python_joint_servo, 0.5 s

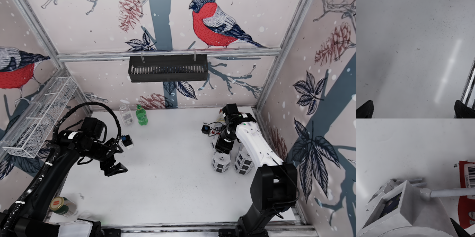R joints 8 98 86 -64 -6 -61, 364 -246 166, 23 13 -96, 91 -38 16, 78. L joints -9 77 78 -76 26 54, 248 191 231, 16 -46 -87, -92 -39 4, 94. Camera -97 -62 895, 65 2 -76, 0 -100 -3
right.servo_j([0.135, 1.702, 1.509, -1.121, -0.097, -1.057])
right.gripper.move(0.078)
left.servo_j([-0.154, 1.343, 1.369, -1.326, 0.451, 0.945])
left.gripper.move(0.094)

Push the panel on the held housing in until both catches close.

right.servo_j([0.138, 1.767, 1.549, -1.306, -0.046, -1.102])
right.gripper.move(0.066)
left.servo_j([-0.154, 1.343, 1.369, -1.325, 0.451, 0.945])
left.gripper.move(0.095)
